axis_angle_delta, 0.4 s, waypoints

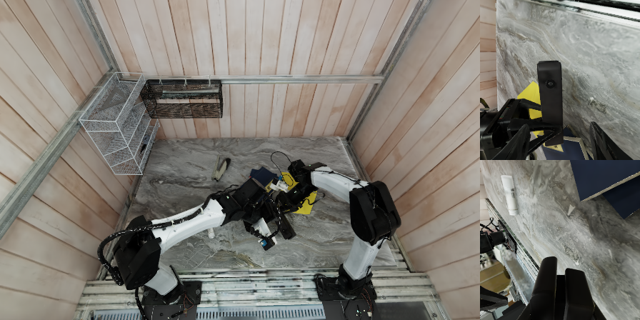R 257 -86 84, -28 63 -72, 24 -68 -69, 40. L 188 -45 144, 3 -64 -77, -29 73 -62, 60. Camera -126 63 876, 64 -1 -77, -2 -100 -1

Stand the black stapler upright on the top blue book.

right position: 0.5 2.0 1.9; rotation: 0.99 0.04 -0.13 5.3; gripper: 3.4
left position: 0.6 -0.4 0.2; rotation: -0.98 -0.18 0.07 0.9
